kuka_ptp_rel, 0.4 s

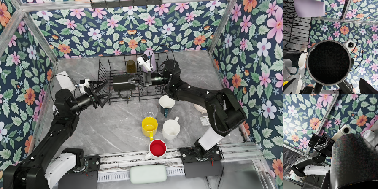R joints 28 91 52 47 -64 67, 283 19 297, -4 100 4, 50 5 -86, 7. L joints -10 53 26 25 47 -93, 270 131 267, 53 -84 -5, 9 0 100, 89. Camera -162 -8 885, 53 -3 -85, -8 -100 -2

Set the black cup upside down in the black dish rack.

R: GRIP(0.0)
L: PTP_REL {A1 -8.62, A2 5.43, A3 1.67, A4 5.72, A5 -10.51, A6 -1.11}
L: GRIP(95.1)
